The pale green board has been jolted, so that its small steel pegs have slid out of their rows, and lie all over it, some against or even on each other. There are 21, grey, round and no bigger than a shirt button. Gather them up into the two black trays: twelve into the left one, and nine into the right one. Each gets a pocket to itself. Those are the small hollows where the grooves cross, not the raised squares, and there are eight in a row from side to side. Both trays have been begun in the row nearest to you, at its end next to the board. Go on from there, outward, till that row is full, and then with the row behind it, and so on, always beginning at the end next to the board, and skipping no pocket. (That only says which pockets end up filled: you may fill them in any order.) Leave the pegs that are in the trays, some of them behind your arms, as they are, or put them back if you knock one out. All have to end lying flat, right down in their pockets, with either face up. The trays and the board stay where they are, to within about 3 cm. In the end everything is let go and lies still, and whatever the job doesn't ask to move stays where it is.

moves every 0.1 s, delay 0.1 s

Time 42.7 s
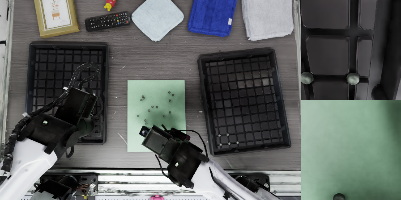C586 R520650224500600500546500589019 L453646240500600500600500500007

L499503499
L499502499
hold
hold
hold
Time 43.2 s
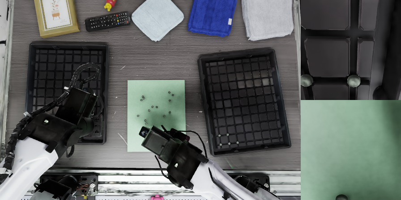C586 R519650223500600500545500589019 L452646240500600499600500499007

hold
R500500500500500500480 L500500499500500500514
R500500500500500500480 L500500499500500500514
R500500500500500500493 L500500500500500500511
R500500500500500500494
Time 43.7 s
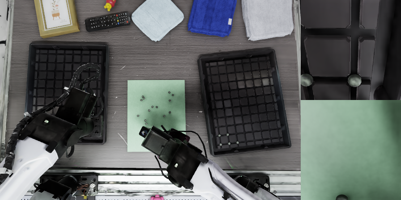C586 R519650223500600500546500589007 L452646240500600499600500499019

R500500500500500500494
hold
R500494500 L501495500
R500488500 L501490501
R501476500 L502482501
R501463501500501500494 L503473502501501500500
R509453503501508502494 L515470505502506500500
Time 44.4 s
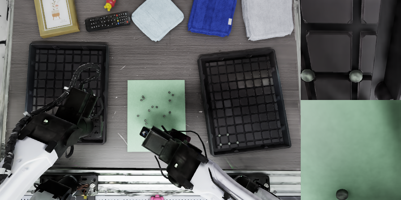C586 R520649223502600498546500589007 L452645239499600498600501499019

R519448505502515502494 L526471505502511500500
R542457506501523501494 L547480507501517500500
R558467508500529500494 L562489508499520500500
R573481508500532499494 L570497510498521501500
R582490505499532499494 L572498511499520501500
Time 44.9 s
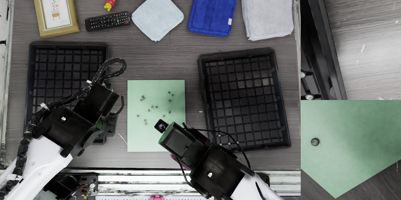C586 R532635226499600501565500576007 L468638243499600500598501480019

R582494505499531499494 L560500510500519500500
R580494507499530500494 L547502508500518500500
R573494507500529500494 L526508503499513500500
R569495505500526500494 L514512501499509500500
R553500502500523500494 L507512500500506500500
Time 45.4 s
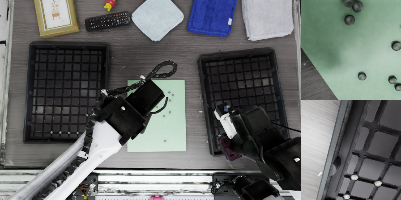C586 R565634230500600500594500535007 L487641247498600499591501458019

R540505500500520500494 L506511500500504499500
R521511499500513501494 L505509498
R510514501502508501494 L504506497
R503513503503503501494 L504504497
R501511505503502501494 L504503497
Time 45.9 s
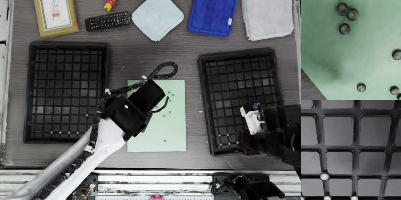C586 R578638229501600498599499512007 L488643247499600500590501456019

R500505506503501501494 L503503496
R500501506503501501494 L503503496
R500499504 L503503496
R501498503 L502502497
R501498502 L501501499
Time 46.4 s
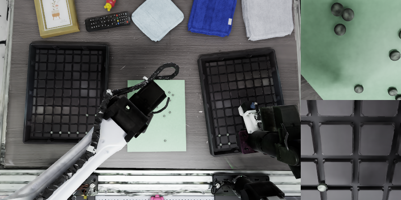C586 R578640230501600499599499512007 L489644247499600500589501455019

R501498501
R500498501
R499498501
R499498501
hold
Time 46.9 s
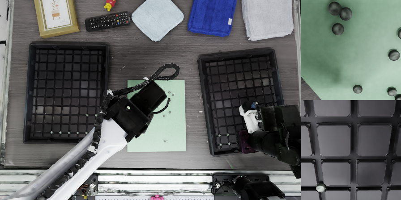C586 R579640230501600500599499511007 L489644247499600499589501454019

hold
hold
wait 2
R501504501 L501503500
R501508501 L502507500
R502511501 L503511500
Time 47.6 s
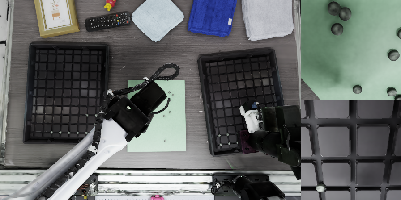C586 R579640230501600501599499510007 L489644247499600499589501454019

R501513501 L504513500
R501513502 L504512500
R501512502 L505510500
R501510501 L503507500
R500508501 L502505500
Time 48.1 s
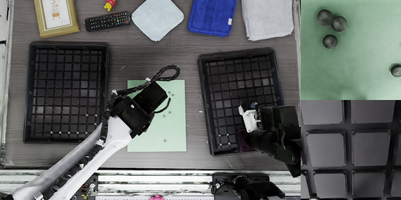C586 R579644230501600501600499509007 L490649247498600499589501454019

R500507500 L502504499
R500507499 L501504499
R500506499 L501504499
R500506499 L501503498
R500505499 L501503498
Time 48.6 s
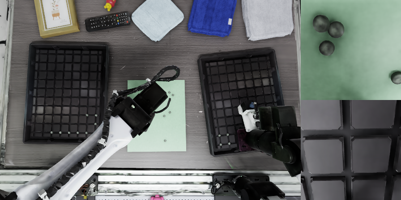C586 R579645231500600502600499509007 L490650247499600499589501454019

R500505498 L500502498
R500504498 L500501498
R500504497
R500503498
R500502499
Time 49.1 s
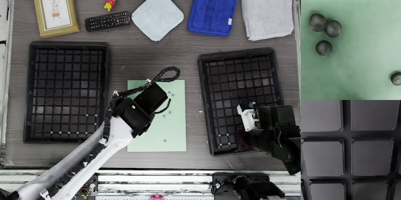C586 R580646231501600501600499510007 L490650247499600499589501454019

hold
hold
hold
hold
R499500500500500500514 L500500500500500500480
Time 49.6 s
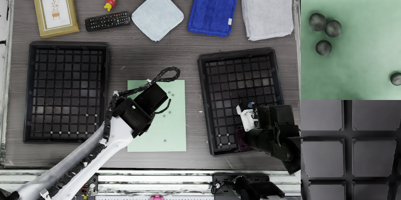C586 R580646231501600501599499511007 L490650247499600499589501454019

R500500499500500500514 L500500500500500500480
R500500499500500500511 L500500500500500500493
L500500500501500500494
L500500500500500500494
hold
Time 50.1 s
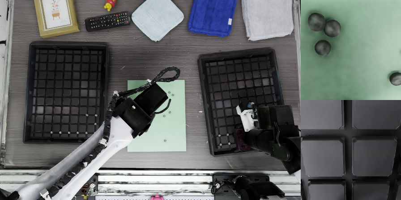C586 R580646230501600500599499511019 L490650247499600499589501454007

R499494500 L500494500
R499490500 L500488500
R499481500 L499476500
R498472502 L498464500
R487468502501497500500 L490454501502496499494
R477470499500493500500 L481448500503492498494
R457481492499489500500 L460456495502487499494
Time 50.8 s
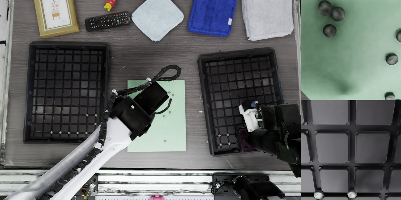C586 R578640231501600501599499514019 L489644246498600498589501455007

R443488489499489500500 L442467492501483500494
R429493488499490500500 L425482487499481501494
R423494490500492500500 L419490485499481501494
R419495493500494500500 L424492486500482501494
R416495495502495501500 L430492488501484500494
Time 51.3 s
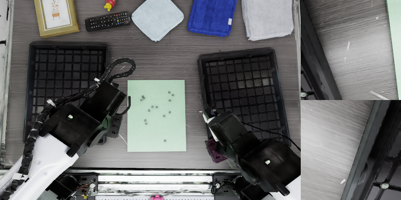C586 R552637226502600498592499539019 L465635242499600498598501478007

R419495497502495502500 L447497492501487500494
R422496497502493503500 L458502493501488500494
R439500498502493502500 L476508496501493500494
R453505498502492502500 L488511499502496500494
R473511499501495501500 L495509504503499500494
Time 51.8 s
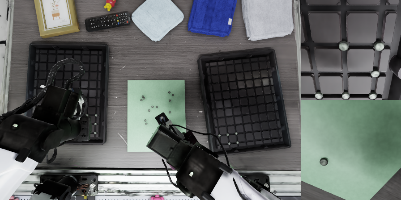C586 R522638224501600499584500554019 L446637238499600496600501498007

R484514501501497501500 L498507507504500499494
R490512503 L498503508504500499494
R492511503 L498501506
R496509501 L498498505
R497507500 L498498504
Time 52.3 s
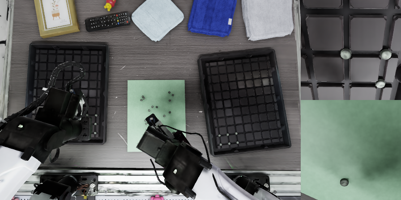C586 R517642224500600500583500556019 L446641238500600498600500499007

R498504500 L498498504
R498503499 L498497503
R499503499 L498498503
R499503499 L499498502
R499502499 L499498502
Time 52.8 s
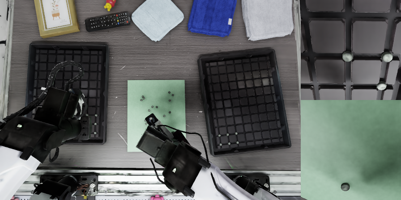C586 R516643224500600500583500556019 L445641239500600499600500499007

L500498502
L500498502
L500498502
L500498502
L500498502
L501498502
L501498501
L501498501
L501498501
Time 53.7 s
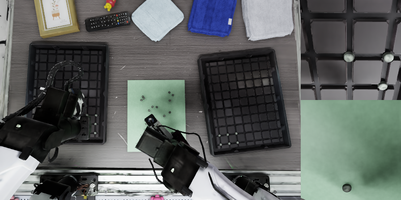C586 R516644224500600499582500557019 L445640239500600499600500499007

hold
hold
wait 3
R499504501 L499504500
R498507501 L498508501
R497511501 L498512501
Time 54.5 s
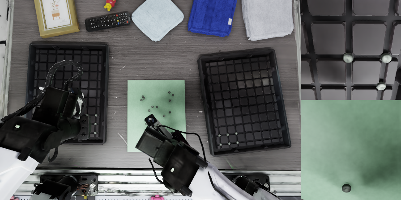C586 R516644224501600499582500557019 L445640239500600500600500499007

R496512501 L498516501
R497512501 L497518498
R498512500 L496519497497500501494
R500511499 L496516496497500501494
R502510498 L497515496497500501494
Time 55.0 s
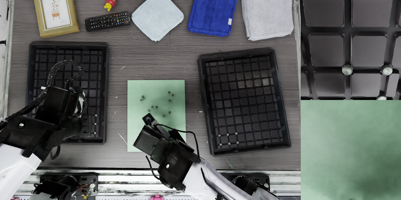C586 R514647225500600500582500557019 L446642241501600502600499499007

R503509498 L497513495497500501494
R504508499 L497513495497501501494
R504507499 L497512494497501501494
R504507498 L497512494497500501494
R504506498 L496511494496500501494
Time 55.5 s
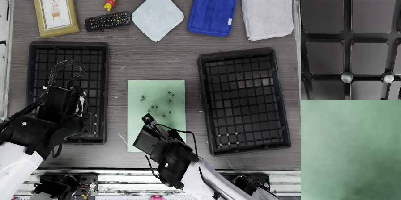C586 R514648225499600500582500557019 L446644241501600502600499499007

R505506498 L496511494496500501494
R505505498 L497510493496500501494
R505505498 L497509494497501501494
R504504498 L498508494497501501494
R502502499 L498505496
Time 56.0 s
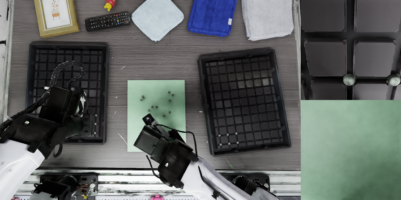C586 R515650224500600500582500557019 L445646240500600500600500499007

L499502499
hold
hold
hold
R500500500500500500480 L500500500500500500514
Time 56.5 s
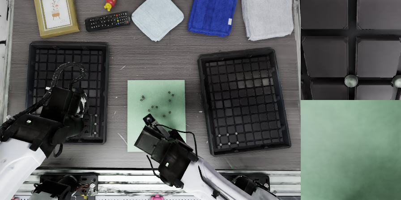C586 R515650224500600500582500557019 L445646240500600499600500498007

R500500500500500500480 L500500500500500500514
R500500500500500500493 L500500500500500500511
R500500500500500500494
R500500500500500500494
hold
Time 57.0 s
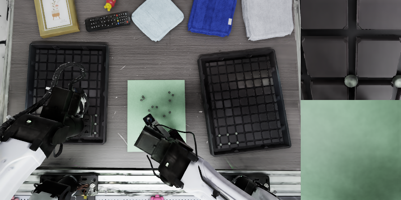C586 R515650224500600500582500557007 L445646240500600499600500498019

R500494500 L500495500
R500488500 L500491500
R501476500 L501482500
R501464501 L502473501
R509453504501504502494 L514470502502497500500
R518448505502507502494 L526471501502495500500
R540456505501510501494 L548480497501492500500
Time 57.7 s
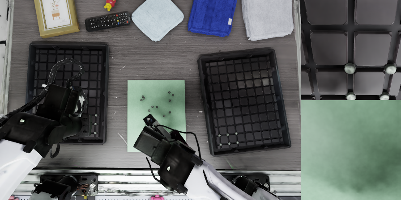C586 R516643224501600499583499556007 L446641240499600499600501499019

R556467507500513500494 L565487496500489500500
R572480507500514499494 L579493496499485500500
R581490505499512498494 L586496498499482500500
R581493505499510499494 L585496499500480499500
R579494506500509500494 L581495499501479499500
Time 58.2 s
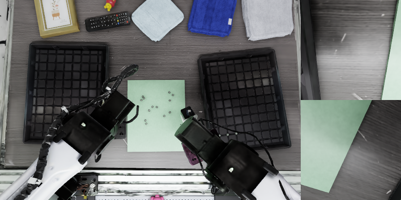C586 R541634227500600500593500537007 L475638239498600499600502503019

R577494506500507501494 L563499498500480499500
R576495505500506500494 L547503497499481500500
R571496504500504500494 L525509496499485501500
R566496503500503500494 L513512496499489501500
R551501501500501501494 L506511497499492500500
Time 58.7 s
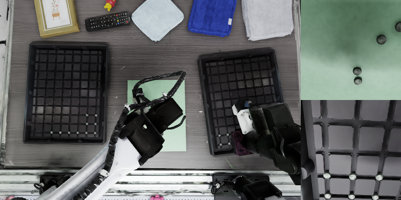C586 R573633231501600500599499514007 L497641239498600500598502519019

R537505501500501501494 L505510498500495499500
R519511500 L503508496
R508515502501497501494 L502506496
R502514503502496501494 L503503496
R500512504502497501494 L503503496
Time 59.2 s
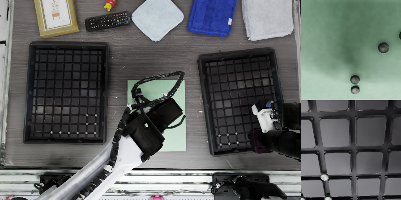C586 R586638230501600498600500508007 L498643239499600500597501524019

R500505506503498501494 L502503495
R500502505503498501494 L502502495
R500499504502498501494 L501502495
R500499502 L501501496
R500498502 L500501498
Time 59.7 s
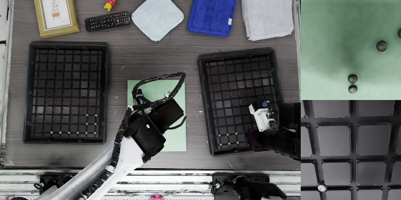C586 R586640231501600499600499509007 L498644239499600500597501525019

R500498502
R499498501
R499499501
R499499501
R499499501
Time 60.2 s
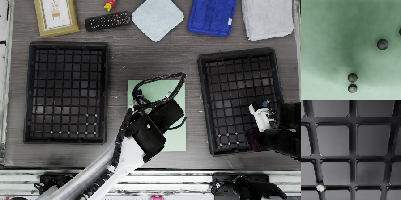C586 R586640231501600499599499511007 L498644238499600500597501525019

R499499501
R499499501
R499499501
R500502502 L499504500
R500506502 L500507500
R501510502 L500511501
R501514500 L502513502
R501514499 L503512503
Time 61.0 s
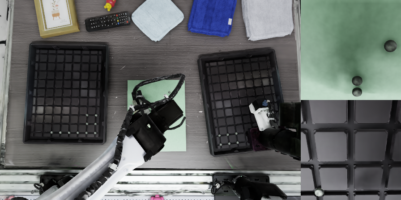C586 R587641232501600501599499511007 L497646238498600499597503525019

R501513499 L504510504
R500510500 L505507504
R500509499 L504506504
R499508498 L503504504
R499508497 L503504503
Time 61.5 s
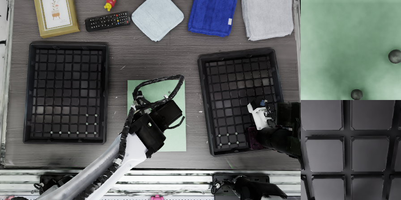C586 R587644232501600501599499511007 L498649238498600499597503525019

R499507497 L503503503
R499506497 L502503503
R499506497 L502503502
R499505496 L502502502
R499505496 L502502502
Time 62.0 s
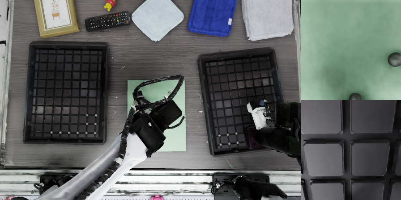C586 R587645232501600502599499511007 L498650238498600499597502525019

R499504496 L502501502
R499502498 L502501502
hold
hold
hold
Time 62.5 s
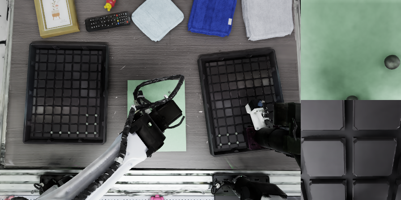C586 R587646231500600500599500511007 L498650239499600499597501525019

hold
R500500500500500500514 L500500500500500500480
R500500500500500500514 L500500500500500500480
R500500500500500500511 L499500500500500500493
L499500500500500500494
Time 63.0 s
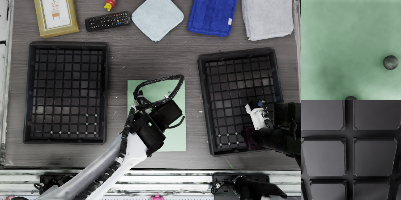C586 R587646231500600500599500511019 L499650239499600500597501525007

L499500500500500500494
hold
R500495500 L500494500
R500491500 L500488500
R499481500 L499476500
R498473502 L498464500
R487469507502498500500 L490454501501502499494
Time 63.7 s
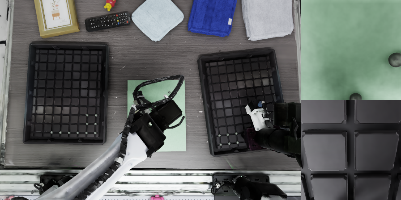C586 R587645231500600498599500511019 L498649238497600498597503525007

R477470508502496500500 L480449501501504498494
R454480509500493500500 L458455500501507499494
R439487512500494500500 L441465501501508499494
R425493517499495500500 L424479497500510500494
R419495521500498500500 L417488495500512501494
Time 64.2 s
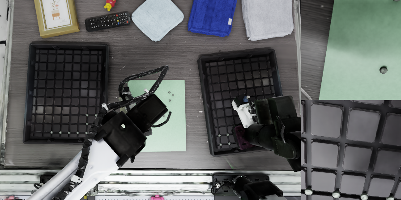C586 R571637235500600500597500526019 L485636239499600499597501522007

R415495526502499500500 L418491496500514500494
R413494529503500501500 L420492498501515500494
R416495528503499501500 L426492499502516499494
R421495526503498501500 L430493498502518500494
R440500519502498501500 L446497498502518500494
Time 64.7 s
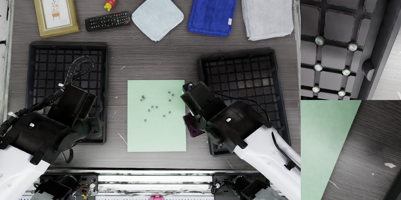C586 R536638245501600499592500538019 L451635239499600498599501517007

R456503513501497500500 L459502498502519500494
R478509506 L477508499501516500494
R489513504500499499500 L488511501502513500494
R495512503 L496509505504509500494
R496511503 L498508506504505500494
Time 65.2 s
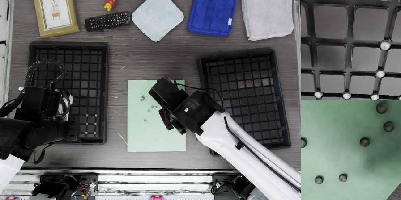C586 R522641250500600499590500543019 L438638237500600495600501502007

R497508501 L499504507504503500494
R499506500 L499501507504502500494
R498504500 L498499506503501500494
R499503500 L498498505
R499503500 L498498504
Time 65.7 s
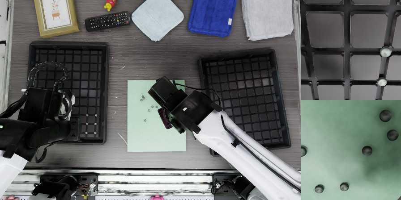C586 R521643250500600500590500543019 L438640238500600497600500499007

R499503499 L499498504
R500503499 L499498503
L499498503
L499498502
L499498502
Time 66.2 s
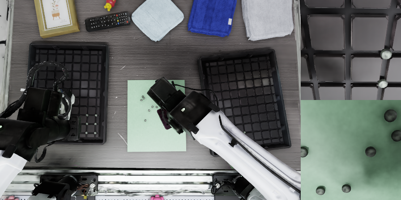C586 R521644250500600499590500543019 L438641238500600498600500499007

L500498502
L500498501
L500498501
L500498501
L500498501
L500498501
L500498501
hold
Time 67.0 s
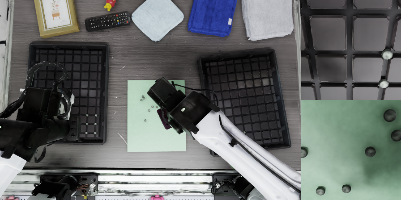C586 R521644250500600499590500543019 L437640238500600498600500499007

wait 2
R499503501 L500503501
R498507501 L499507502
R497511501 L499511502
R497512501 L498514501
R497510501 L498517499
R496508502 L498518496
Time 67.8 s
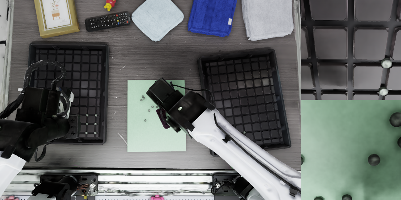C586 R520647250501600499590500543020 L437641240500600501600500499007

R497506502 L499516496
R497505502 L499514495
R499504501 L500513495
R499502501 L499512494497501500494
R499502500 L500512494497501500494
